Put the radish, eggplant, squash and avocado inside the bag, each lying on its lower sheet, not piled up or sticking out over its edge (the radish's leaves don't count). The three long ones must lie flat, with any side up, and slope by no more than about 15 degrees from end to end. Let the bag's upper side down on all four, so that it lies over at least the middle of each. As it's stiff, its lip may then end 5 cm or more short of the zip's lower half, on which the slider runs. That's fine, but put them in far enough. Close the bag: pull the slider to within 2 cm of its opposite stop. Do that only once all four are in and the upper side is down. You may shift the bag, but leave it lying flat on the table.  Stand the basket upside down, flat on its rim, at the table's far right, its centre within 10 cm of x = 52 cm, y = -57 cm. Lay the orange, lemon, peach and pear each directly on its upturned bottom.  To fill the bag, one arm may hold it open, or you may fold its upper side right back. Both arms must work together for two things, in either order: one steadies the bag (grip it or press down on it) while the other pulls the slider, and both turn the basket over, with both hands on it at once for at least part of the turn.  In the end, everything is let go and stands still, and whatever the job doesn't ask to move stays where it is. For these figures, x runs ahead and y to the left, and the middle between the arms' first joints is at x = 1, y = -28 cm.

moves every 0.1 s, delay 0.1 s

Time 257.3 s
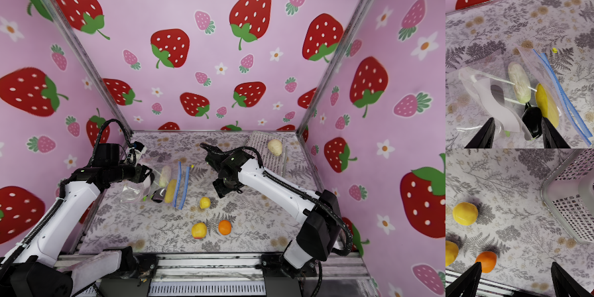C550 R508656324503598520588488546082 L419653343519577561595501469050

R480509479503503498500
R476514474503502497500
R480514478502501497500
R481518479501502496500
R480519478501502495500
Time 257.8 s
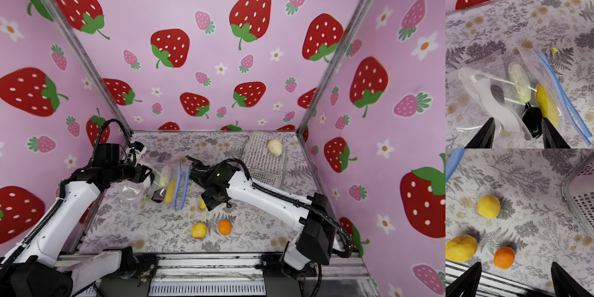C550 R499658315502598522588488547082 L419653343519577561595501469050

R475521473502502494500
R479517478502501495500
R479514480502502497500
R477511481503502498500
R473512478503501497500
